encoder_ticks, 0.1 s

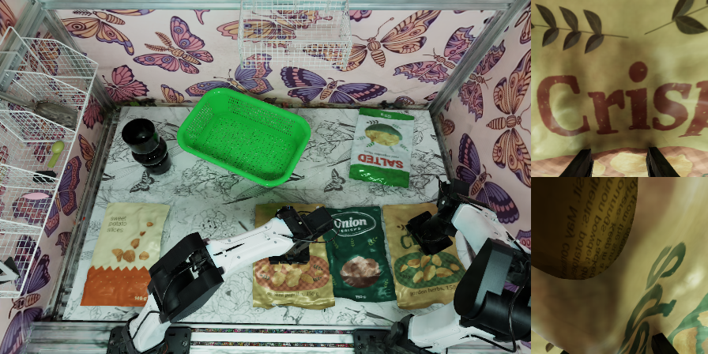R joints -21 100 57 -48 0 42, 262 -407 20, -1 1 -100, -89 -45 0, 45. L joints -58 124 91 -58 0 -58, 215 -40 25, 0 -1 -100, 0 -100 1, 42. Camera 19 14 897, 45 1 -89, 1 -100 0
1807,3183,2692,1505,2052,2525,45,1385,3457,3089,1393,2046,1390,42

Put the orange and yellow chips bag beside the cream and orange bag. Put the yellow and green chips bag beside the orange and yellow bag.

1807,3143,2752,1409,2052,2524,44,1393,3411,3082,1357,2047,1398,41
